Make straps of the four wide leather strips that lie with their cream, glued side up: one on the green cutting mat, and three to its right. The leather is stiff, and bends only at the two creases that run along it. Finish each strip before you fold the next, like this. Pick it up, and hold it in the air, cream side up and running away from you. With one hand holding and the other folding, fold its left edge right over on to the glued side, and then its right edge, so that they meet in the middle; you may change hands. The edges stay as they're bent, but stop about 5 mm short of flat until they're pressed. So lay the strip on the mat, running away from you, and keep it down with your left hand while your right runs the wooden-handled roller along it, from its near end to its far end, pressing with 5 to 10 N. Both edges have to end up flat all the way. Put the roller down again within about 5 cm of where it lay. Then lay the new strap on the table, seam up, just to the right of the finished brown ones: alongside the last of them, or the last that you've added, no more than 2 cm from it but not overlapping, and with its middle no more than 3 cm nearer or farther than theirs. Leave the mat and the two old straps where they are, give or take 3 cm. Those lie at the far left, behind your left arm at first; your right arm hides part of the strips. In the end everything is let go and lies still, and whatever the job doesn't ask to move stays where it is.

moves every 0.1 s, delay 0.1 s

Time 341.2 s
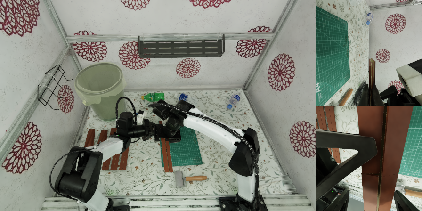C550 R504677346472596500596528508070 L503675363591525533526403502004

R510497497
R509498497
R509498498
R507497498
R504496499
R502496499
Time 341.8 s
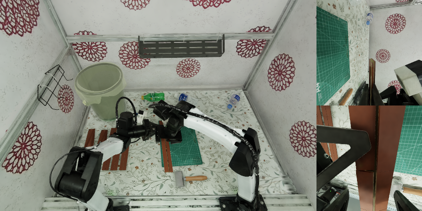C550 R506677345474597498596526507070 L503675363591525533526403502004

R501498500
hold
hold
hold
R500500501500500500460
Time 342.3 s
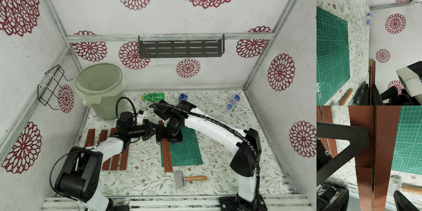C550 R506676344474597498596526507070 L503675363591525533526403502004

R500500501500500500460
R500500501500500500479
R499500502500500501494
R499500501500500501494
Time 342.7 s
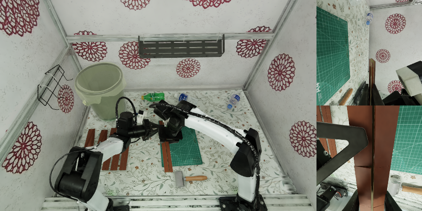C550 R506676344474597498596526507037 L503674363591525533526403502004

R499500502500500500494
R499500502500500500504
hold
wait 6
R499502500 L500502499
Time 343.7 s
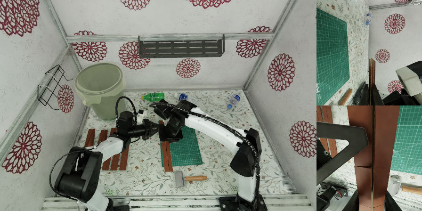C550 R506676344474597499596526508037 L503674363591525533525403501004

R499502500 L500502499
R499502500 L500502499
R499502500 L500502499
R499502500 L500502499
R499502500 L500502499
R499502500 L500502499
R499502500 L500502499
R499502500 L500502499
R499502500 L500502499
R499502500 L500502499
R499502501
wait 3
L500500500501500500522
L500500500501500500522
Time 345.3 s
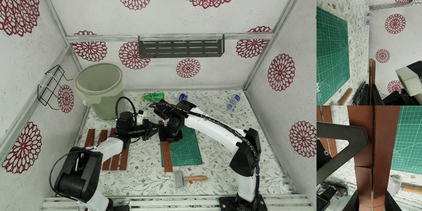C550 R506676344474597498596526508037 L503674363591525533525403502007

L500500500501501500516
R502497499
R503496498 L500502499
R503496498
